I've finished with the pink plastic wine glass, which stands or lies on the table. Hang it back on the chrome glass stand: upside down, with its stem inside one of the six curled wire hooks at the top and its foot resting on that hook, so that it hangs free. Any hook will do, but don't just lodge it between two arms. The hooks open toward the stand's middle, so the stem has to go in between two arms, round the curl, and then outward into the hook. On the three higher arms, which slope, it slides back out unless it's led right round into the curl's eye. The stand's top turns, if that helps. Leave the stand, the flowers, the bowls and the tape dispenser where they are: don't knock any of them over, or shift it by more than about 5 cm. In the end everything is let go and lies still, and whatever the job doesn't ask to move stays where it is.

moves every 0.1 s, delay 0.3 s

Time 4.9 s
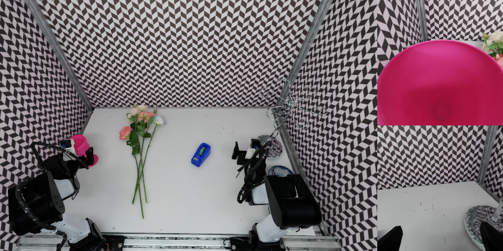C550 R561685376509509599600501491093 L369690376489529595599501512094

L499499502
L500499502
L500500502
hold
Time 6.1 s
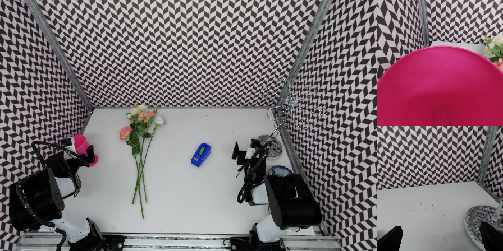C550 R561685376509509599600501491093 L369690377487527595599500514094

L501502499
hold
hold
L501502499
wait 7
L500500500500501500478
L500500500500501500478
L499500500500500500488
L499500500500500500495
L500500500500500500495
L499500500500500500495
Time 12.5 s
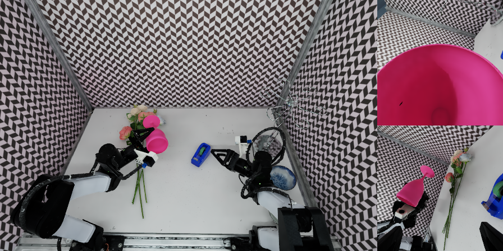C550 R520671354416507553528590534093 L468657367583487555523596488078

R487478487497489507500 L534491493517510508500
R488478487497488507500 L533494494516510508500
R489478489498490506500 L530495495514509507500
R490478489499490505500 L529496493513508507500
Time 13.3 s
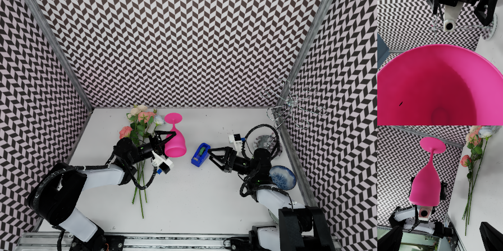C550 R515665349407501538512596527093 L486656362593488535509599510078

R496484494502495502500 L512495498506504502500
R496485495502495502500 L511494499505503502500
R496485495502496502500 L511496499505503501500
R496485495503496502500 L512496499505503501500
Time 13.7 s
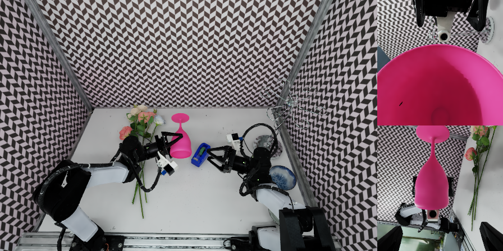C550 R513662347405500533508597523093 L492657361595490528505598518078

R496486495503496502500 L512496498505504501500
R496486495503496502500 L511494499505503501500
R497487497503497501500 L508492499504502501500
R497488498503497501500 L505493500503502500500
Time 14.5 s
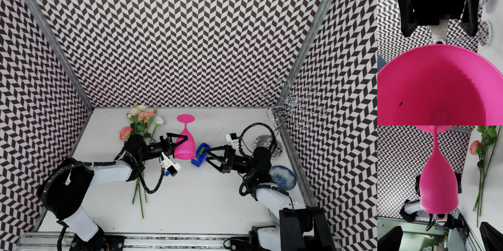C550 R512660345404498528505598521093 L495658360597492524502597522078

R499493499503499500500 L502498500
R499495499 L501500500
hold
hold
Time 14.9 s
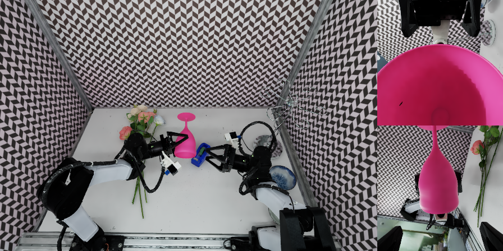C550 R512658345404498527504597523093 L496656360597491523503597524078

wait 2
R496500505501503500500
R492500511502507500500
R481501512502507501500
R473503515502506501500
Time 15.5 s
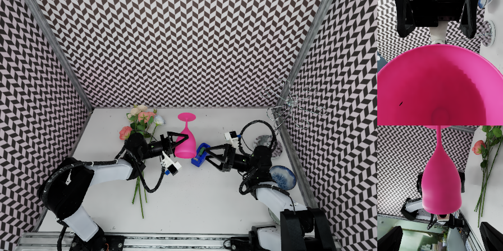C550 R511658345404497527504597524093 L496656360597491523503597524078

R469503516501505500500
R470502518501505500500
R473499517502505500500
R475501516501504500500
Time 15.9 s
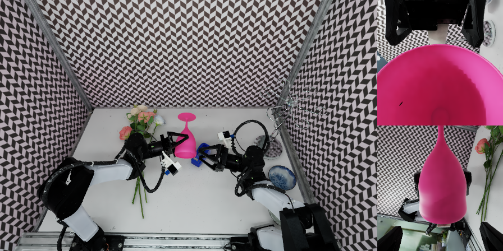C550 R504658345404497526504597525093 L496656360597491523503597524078

R480502514500504500500
R485502512500503500500
R490502509501503500500
R493503508
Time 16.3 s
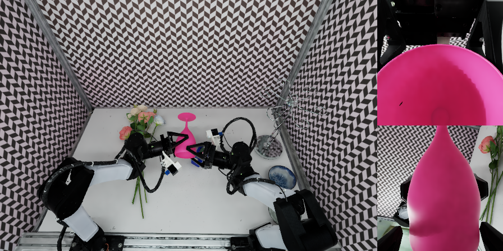C550 R494658348403497525504596526093 L496656360597491523503597524078

R497504507500503500479
R499503507500503500479
R500502506500502501488
R500500505501502501495 L500502500
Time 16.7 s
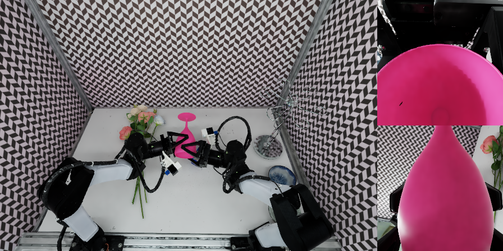C550 R490658349403497526504596526089 L496656360597491523503597524078

R500500504501502501495 L500502500
R500501505501502501495 L500502500
R500500504501502501505 L500502500499500500516
R500500504 L500502499499500500516
R501499503 L500502499499500500511
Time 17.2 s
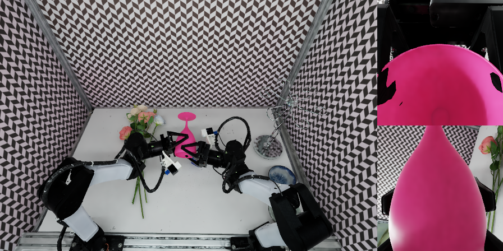C550 R490658349404498526505597526078 L496655360597490523504597525078

R500499500
hold
hold
L494502498
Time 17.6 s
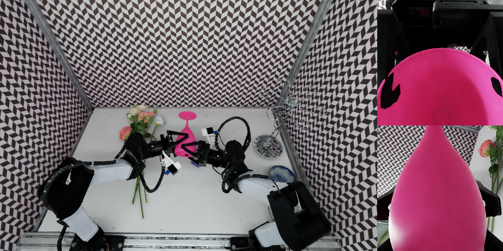C550 R490658351404497528505596526078 L496655360597490523504597525093

L487503496
R500501499 L473504493
L461502490
L462497491
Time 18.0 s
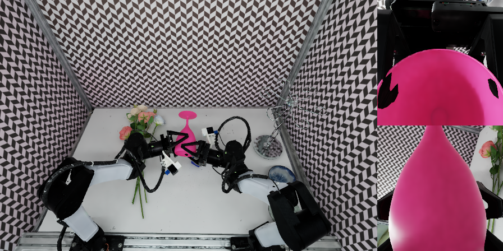C550 R490658351404496528505596527078 L496657359597491522503597523093

R508499499503501499500 L462495489
R514498499505503499500 L462494485503501499500
R513499497505503499500 L470493486503502499500
R525499496510506497500 L476491489504502499500
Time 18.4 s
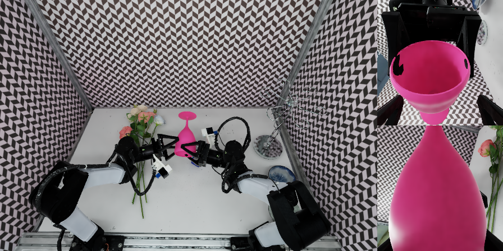C550 R489659351404497528505596526078 L485660358597492524502598522093

R535500496514509495500 L484492490503502499500
R532500497513508495500 L488495491
R533501495514509494500 L490495494
R535505495514509493500 L494493496503500499500
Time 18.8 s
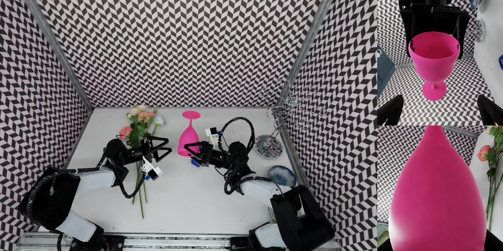C550 R496658351406496534508594532078 L477659356597492523503597522093

R532509495511508493500 L495494497
R534507495513510493500 L495494497
R536506493514510492500 L495495498
R531507493511509493500 L496495498
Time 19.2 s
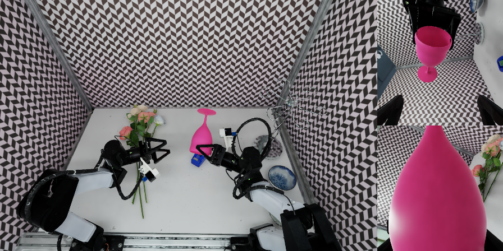C550 R508656350411493544516588545078 L476659355597492522503597522093

R532504493513510492500 L498496499
R534505492513511491500
R527509493509508492500
R530508493510510492500
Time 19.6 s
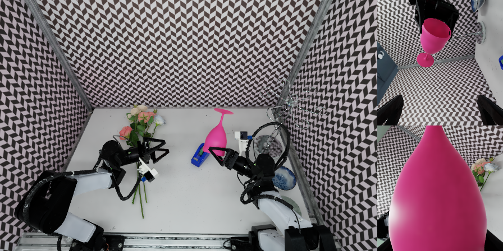C550 R517655349415491553525581554078 L475658354597491523504597524093

R532508493511511491500
R540507491513515489500
R541502489515516488500
R538501489515516487500
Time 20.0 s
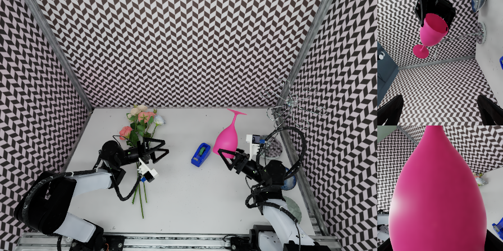C550 R529655348423490562539570560078 L475658354597491522504597524093

R538505490513517487500
R538507491510517487500
R539507492509518487500
R540507494508519487500
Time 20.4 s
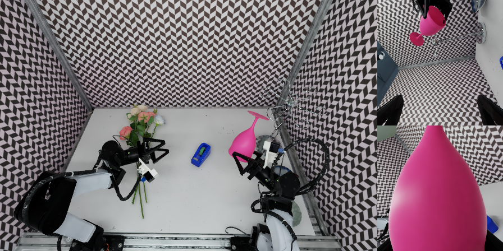C550 R543653345436486575559554560078 L475658354597491522504597524093

R541509495506520488500
R542510496505520488500
R543511496504521489500
R529511498502514492500
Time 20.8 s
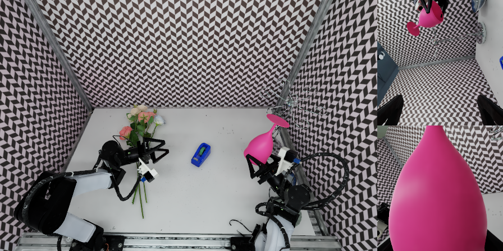C550 R558653343453485587578539549078 L475658354597491522504597524093

R530512498501515493500
R535512498500517492500
R532512498500515494500
R535514499500517495500
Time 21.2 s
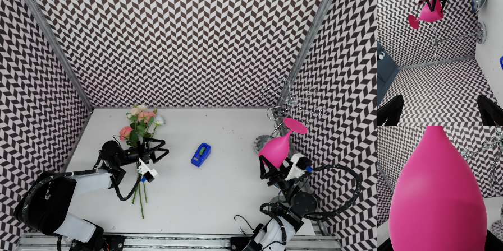C550 R569654342468484593589529535078 L475658354597491522504597524093

R539514500500519494500
R535512499500518495500
R538512500500520494500
R542513500500522493500
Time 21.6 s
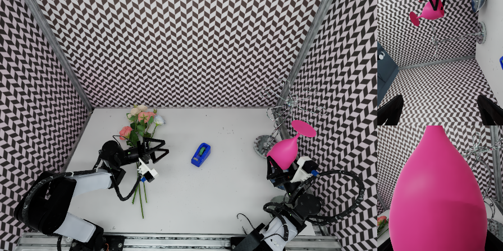C550 R579656341482485597595522521078 L475658354597491522504597524093

R536512500500519494500
R539514502499520493500
R538514503499521493500
R534511502499519492500
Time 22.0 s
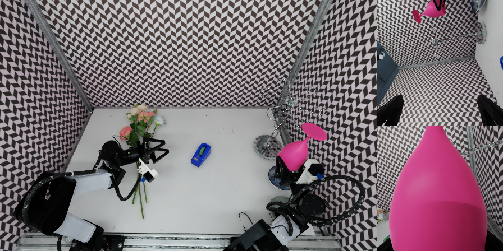C550 R588658342496486599598517506078 L475658354597491522504597524093

R531510502499518492500
R527508502498517492500
R524508504498515493500
R521506503498513494500
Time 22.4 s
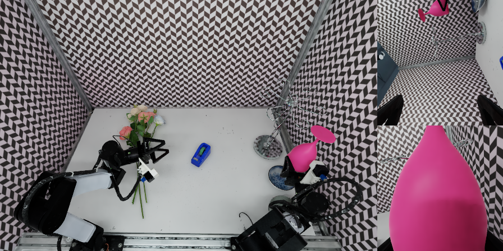C550 R598663343513488598599513489078 L475658354597491522504597524093

R519505503498511495500
R515502501499509496500
R513500502500508496500
R513500502499507496500
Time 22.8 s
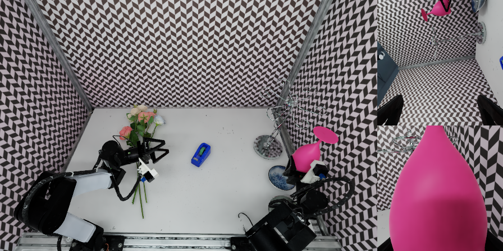C550 R604666344524489597597507477078 L475658354597491522504597524093

R513501503499507496500
R513501503499507496500
R510501502499506496500
R508499501499505497500
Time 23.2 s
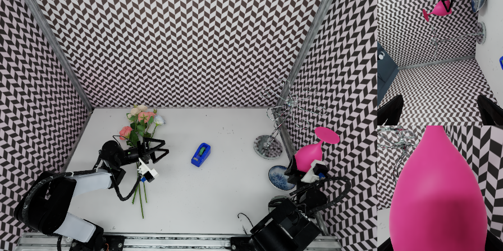C550 R607668345529490595596505471078 L475658354597491522504597524093

R506497500500503497500
R504497500500502498500
R504498500
R504498500
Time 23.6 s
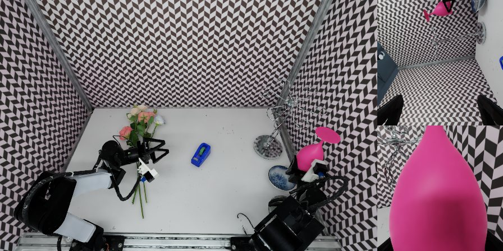C550 R609669345533490594594502467078 L475658354597491522504597524093

R503499500
R502500500
R501502500
R501502500
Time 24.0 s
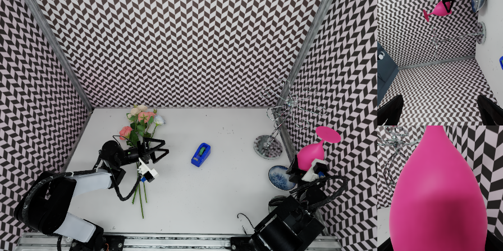C550 R610668345534489594594501466078 L475658354597491522504597524093

hold
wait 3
R499501506
R497501512499498501500
R496500521499492501500
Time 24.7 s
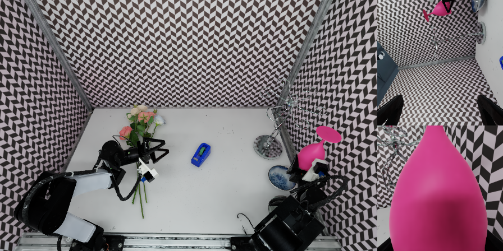C550 R610668345534489593594501466078 L475658354597491522504597524093

R497500526498488501500
R501501529498488501500
R502499531498488501500
R497500531499491500500
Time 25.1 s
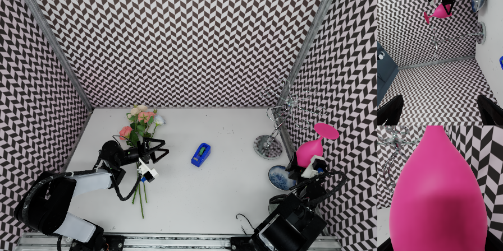C550 R610668349531490594595501469078 L475658354597491522504597524093

R493501530499494500500
R489503527499496500500
R492503523
R494503520
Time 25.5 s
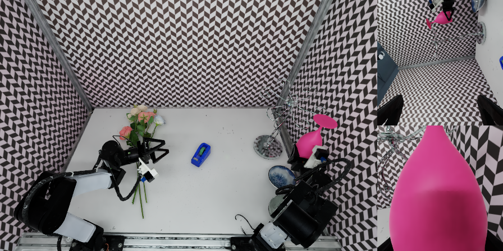C550 R611667361521492597598502479078 L475658354597491522504597524093

R492505518
R488505514
R486505511
R483502505
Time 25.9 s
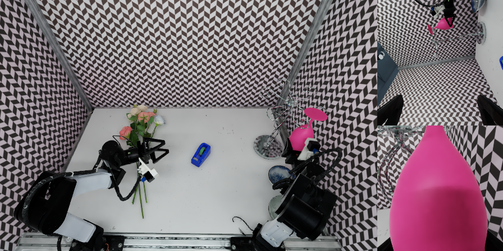C550 R608668368518493598598501482078 L475658354597491522504597524093

R482503501
R480504494500501500500
R479502488501500500500
R482497482
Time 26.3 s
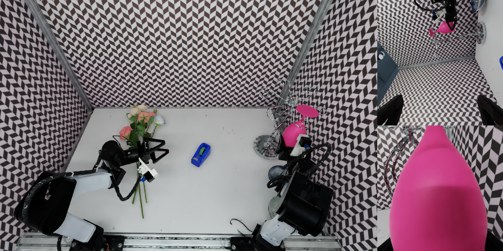C550 R603669372518493598598502482078 L475658354597491522504597524093

R484496480
R487496478502499499500
R489498478
R492500479
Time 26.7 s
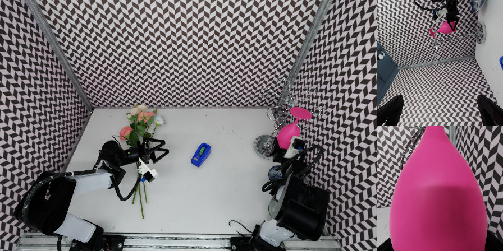C550 R597671369518494598598502482078 L475658354597491522504597524093

R495503481500497500500
R496505486499497501500
R498506489499497501500
R498505491
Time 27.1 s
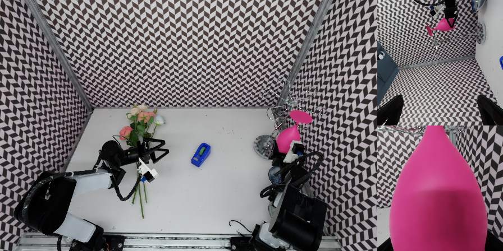C550 R595669364519492598598501481078 L475658354597491522504597524093

R501505490500499501500
R501505491
R500505492
R499506493
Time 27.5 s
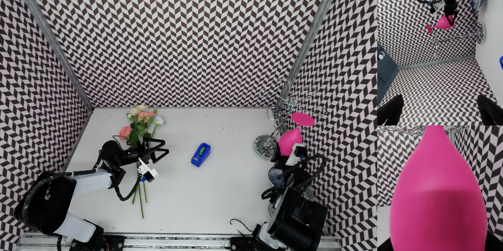C550 R597669362518493598598500482078 L475658354597491522504597524093

R497510494
R496510495
R496507495
R496504495
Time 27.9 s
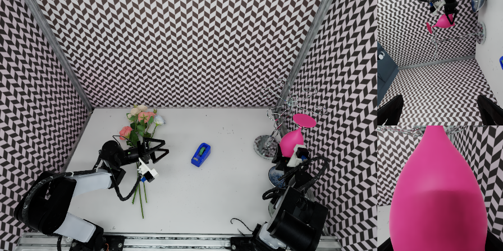C550 R598670361518492598598500482078 L475658354597491522504597524093

R496504495
R496504495
R496504495
R497503496
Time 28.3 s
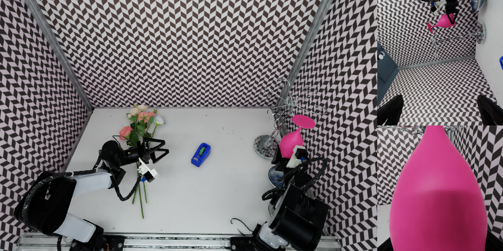C550 R597671361518492598598500482078 L475658354597491522504597524093

R498500498
hold
hold
hold
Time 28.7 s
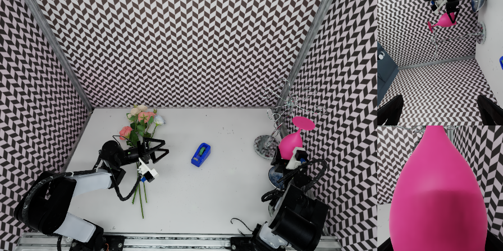C550 R597672360518493598598501482078 L475658354597491522504597524093

hold
hold
hold
hold
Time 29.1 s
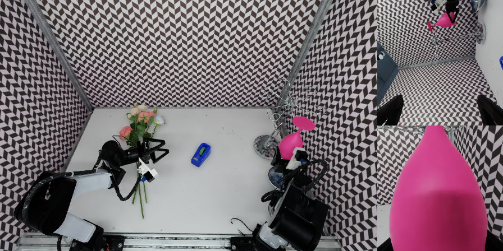C550 R597672360518492598598501482078 L475658354597491522504597524093

R500500500499500500517
R500500500499500500517
R500500500499500500511
hold
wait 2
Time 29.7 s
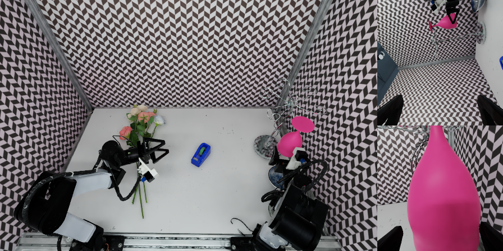C550 R597672360518492598598501482093 L475658354597491522504597524093

R500501499
R500500497
R498500489
R496500482498500500500
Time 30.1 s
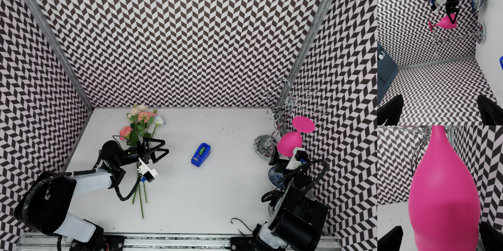C550 R597672359518493598598502482093 L475658354597491522504597524093

R494503476495500501500
R493504477493499502500
R494510485492498503500
R495518489490498505500
